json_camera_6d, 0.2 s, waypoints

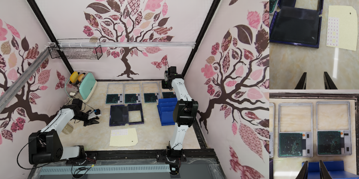R 262 -23 939, -1 21 98, 100 -3 2, 19. L -279 233 824, 60 43 67, 20 74 -64, 29. Camera 892, -1 -64 -77
{"right": {"position": [0.262, -0.023, 0.939], "rotation": [-0.033, -0.978, 0.206, 0.999, -0.030, 0.017], "gripper": 0.019}, "left": {"position": [-0.279, 0.233, 0.824], "rotation": [0.773, -0.520, -0.364, 0.196, 0.741, -0.642], "gripper": 0.029}}

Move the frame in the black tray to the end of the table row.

{"right": {"position": [0.262, -0.026, 0.941], "rotation": [-0.032, -0.978, 0.204, 0.999, -0.029, 0.017], "gripper": 0.020}, "left": {"position": [-0.279, 0.234, 0.824], "rotation": [0.773, -0.518, -0.365, 0.194, 0.742, -0.642], "gripper": 0.028}}
